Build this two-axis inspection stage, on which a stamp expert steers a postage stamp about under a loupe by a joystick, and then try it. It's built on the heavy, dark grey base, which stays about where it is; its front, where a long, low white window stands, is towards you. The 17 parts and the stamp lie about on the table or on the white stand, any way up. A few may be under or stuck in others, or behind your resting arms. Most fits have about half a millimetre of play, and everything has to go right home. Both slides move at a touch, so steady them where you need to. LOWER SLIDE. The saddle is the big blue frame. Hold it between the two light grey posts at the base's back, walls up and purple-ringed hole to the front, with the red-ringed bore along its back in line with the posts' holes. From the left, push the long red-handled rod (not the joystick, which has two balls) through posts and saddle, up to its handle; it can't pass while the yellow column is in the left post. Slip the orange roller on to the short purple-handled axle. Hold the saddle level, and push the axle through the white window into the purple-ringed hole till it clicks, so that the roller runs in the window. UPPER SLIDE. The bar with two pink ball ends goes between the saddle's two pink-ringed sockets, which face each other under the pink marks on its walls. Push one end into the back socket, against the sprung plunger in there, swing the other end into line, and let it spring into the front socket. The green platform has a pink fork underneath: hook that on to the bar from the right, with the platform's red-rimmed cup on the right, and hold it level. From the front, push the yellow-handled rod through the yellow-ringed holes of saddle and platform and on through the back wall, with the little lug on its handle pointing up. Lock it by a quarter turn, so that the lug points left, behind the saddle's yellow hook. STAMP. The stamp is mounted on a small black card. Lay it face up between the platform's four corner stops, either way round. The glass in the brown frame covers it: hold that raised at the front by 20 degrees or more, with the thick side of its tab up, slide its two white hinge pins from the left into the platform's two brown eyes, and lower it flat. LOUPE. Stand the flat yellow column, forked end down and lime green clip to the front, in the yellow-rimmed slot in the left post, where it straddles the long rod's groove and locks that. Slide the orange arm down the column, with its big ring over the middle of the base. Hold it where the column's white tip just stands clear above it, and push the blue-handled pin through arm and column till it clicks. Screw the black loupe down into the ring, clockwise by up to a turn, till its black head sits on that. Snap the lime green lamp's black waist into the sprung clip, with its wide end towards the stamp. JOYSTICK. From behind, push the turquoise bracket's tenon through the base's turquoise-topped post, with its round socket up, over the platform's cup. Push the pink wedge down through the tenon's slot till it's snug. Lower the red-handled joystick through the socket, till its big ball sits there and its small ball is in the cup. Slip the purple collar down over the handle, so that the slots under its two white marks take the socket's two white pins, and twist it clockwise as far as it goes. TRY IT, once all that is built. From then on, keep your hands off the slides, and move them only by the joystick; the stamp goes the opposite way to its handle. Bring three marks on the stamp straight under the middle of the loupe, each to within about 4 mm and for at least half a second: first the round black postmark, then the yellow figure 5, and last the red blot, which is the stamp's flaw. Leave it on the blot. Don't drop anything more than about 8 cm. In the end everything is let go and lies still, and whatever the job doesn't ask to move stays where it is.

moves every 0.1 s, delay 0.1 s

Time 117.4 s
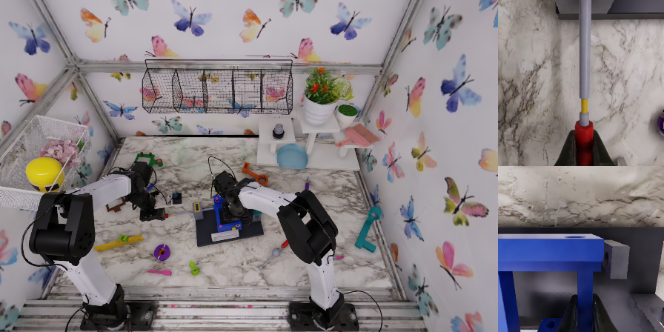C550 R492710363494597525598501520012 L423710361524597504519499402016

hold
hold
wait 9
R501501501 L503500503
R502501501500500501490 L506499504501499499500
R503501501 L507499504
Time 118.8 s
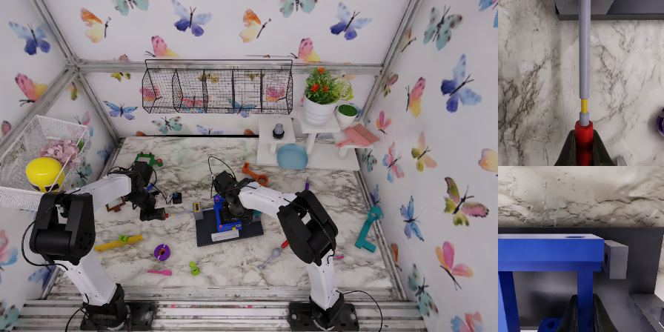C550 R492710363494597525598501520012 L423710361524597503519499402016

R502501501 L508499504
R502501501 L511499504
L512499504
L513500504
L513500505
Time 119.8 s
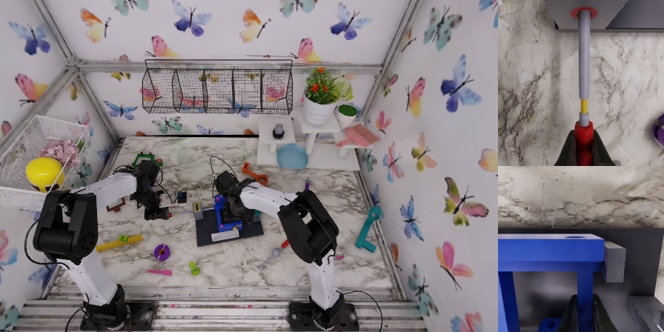C550 R493710363493597525598502520012 L426710361522597503520498402016

hold
L497501501
L495502500
L495502500
L497502500
L497501500
L497502500
L497502500
L497502500
L497502500
L497502499
L497502498
L497502498
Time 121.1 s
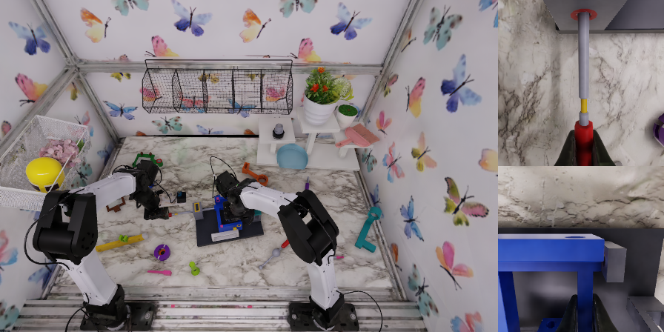C550 R493710363493597525598502520012 L426710361524597503519498402015

L497502498
L498502498
L498502498
L498502498
L498501499
L498501499
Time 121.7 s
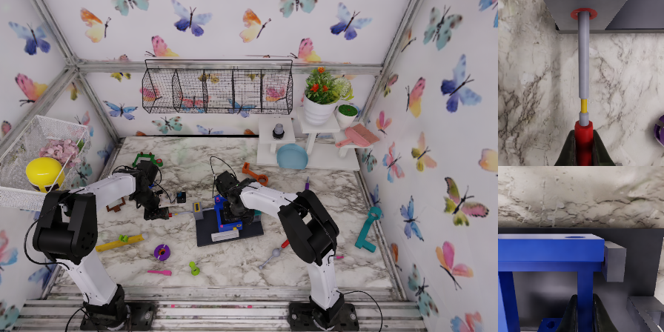C550 R492710363493597525598502520012 L426710361524597503519498402015

L498501499
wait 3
L502500500500500499500
R500500499 L505499501501500499500
R500500499499501499490 L508498502501500498500
L508498502
L510498503502500498500
L511498504502500497500
L512497504502500497500
L514497505502500497500
L517497505502501497500
L519496505502501497500
L521496506501500496500
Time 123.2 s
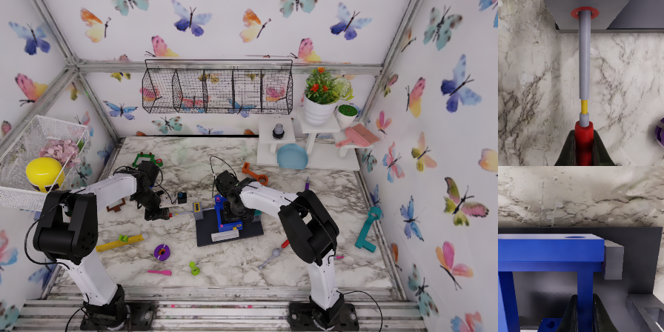C550 R493710363494597525598502519012 L427710361522597503519499402015

L523496506501500495500
R499502501 L524495506501501494500
R499502500 L526495507501501493500
R499502500 L529494508501501492500
R498502500 L530494509501501492500
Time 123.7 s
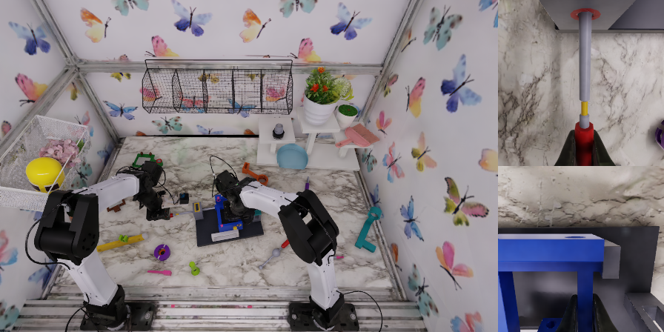C550 R493710363494597525598501519012 L427711361519598504520500402015

R499502500 L533494509501501491500
R499502500 L536494510502502490500
L536495510502502489500
L537495510502502489500
L539495511502502488500
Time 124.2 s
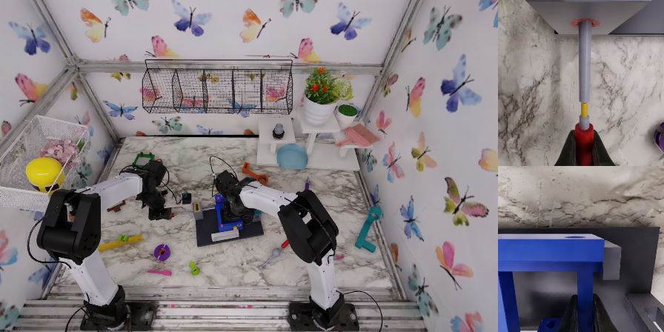C550 R493710363495597525598501519012 L428710361516599503520500402015

L540495511502502488500
R500500500 L500500500500500500500
L500500500
hold
L504500499
L504500499500501499514
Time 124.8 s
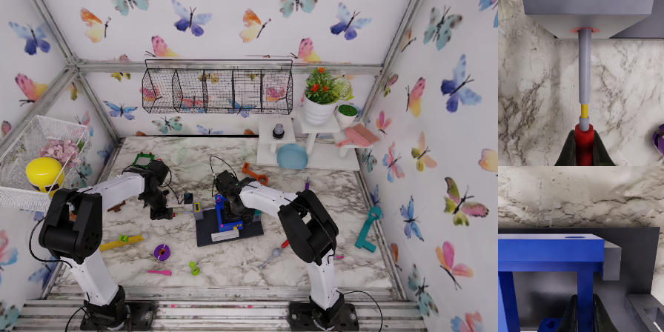C550 R493710363495597525598501519012 L429711361515599503520500402015

L504500499500501499512
L505498500500501498507
L506497501
L506497501
L505497501
L504497501
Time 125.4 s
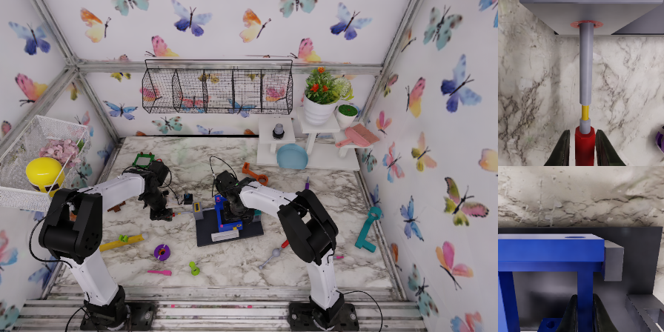C550 R493710363494597524598501519012 L429711361513599504520501402027

L504497501
L503497501
L502498501
L501498501
hold
